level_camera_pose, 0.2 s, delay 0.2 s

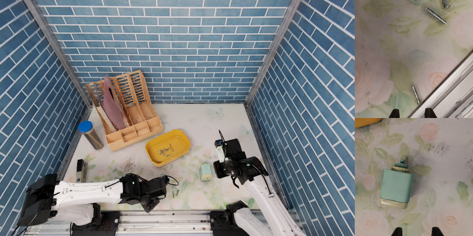R 198 731 312, -11 91 40, 96 0 28, 30. L -108 829 199, 18 97 13, 65 -2 -76, 22. Camera 901, 0 77 63, 100 -1 0
R549683328489591540596500528030 L473707300518597513565498424022

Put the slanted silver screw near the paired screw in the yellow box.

L471713296516597519575501434022
